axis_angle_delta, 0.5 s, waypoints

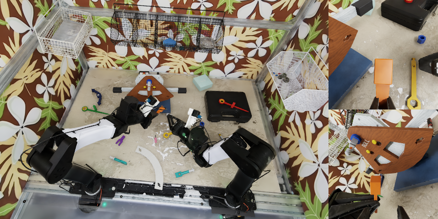R 306 -12 146, 77 64 -3, 32 -44 -84, 32. L 325 64 138, 56 -66 -50, -77 -64 -1, 11. Camera -158 2 876, 57 2 -82, 8 -100 3

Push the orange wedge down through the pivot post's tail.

right position: 0.0 1.2 0.5; rotation: 0.98 0.08 0.16 3.2; gripper: 3.2
left gripper: 0.0
